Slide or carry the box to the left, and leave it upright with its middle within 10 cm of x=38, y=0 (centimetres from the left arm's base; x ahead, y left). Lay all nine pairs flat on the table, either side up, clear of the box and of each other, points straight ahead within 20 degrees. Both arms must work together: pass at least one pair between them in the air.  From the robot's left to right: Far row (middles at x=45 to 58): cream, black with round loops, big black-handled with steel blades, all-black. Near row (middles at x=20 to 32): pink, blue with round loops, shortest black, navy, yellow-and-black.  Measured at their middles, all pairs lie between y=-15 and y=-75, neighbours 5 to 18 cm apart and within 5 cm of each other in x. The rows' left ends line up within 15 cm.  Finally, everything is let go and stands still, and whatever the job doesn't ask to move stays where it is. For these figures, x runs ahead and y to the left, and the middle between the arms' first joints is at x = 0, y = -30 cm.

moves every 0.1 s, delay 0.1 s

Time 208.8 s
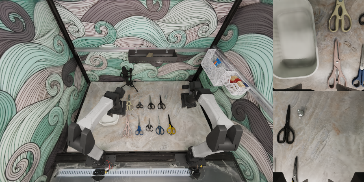C550 R594684363499592540600500503041 L466688346496597525600504502073

L500491498501501496500
L500492499501501497500
L501494500
L502496501
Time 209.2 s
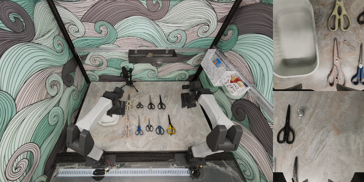C550 R594684363499592540600500503041 L466686345498597525600502501073

L502497502
L501497503
L501497503
L500498503
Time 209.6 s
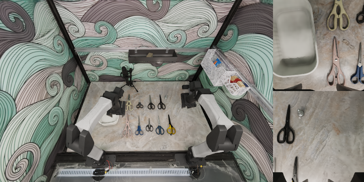C550 R594684363499592540600500503041 L466686345498597525600501500073

hold
hold
hold
hold
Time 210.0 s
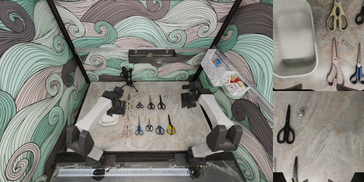C550 R594684363499592540600500503041 L466685345499597525600501500073

hold
hold
hold
hold
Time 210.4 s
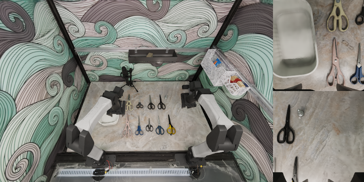C550 R594684363499592540600500503041 L466685346499597525600501501073

hold
hold
hold
hold
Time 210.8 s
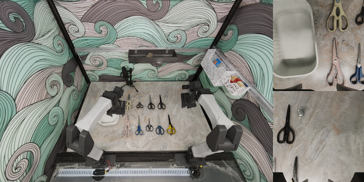C550 R594684363499592540600500503041 L466685346499597525600501501073

hold
hold
hold
hold
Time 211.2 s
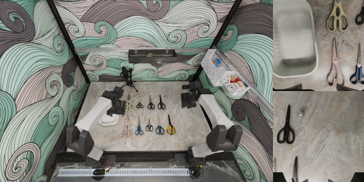C550 R594684363499592540600500503041 L466685346499597525600501501073

done
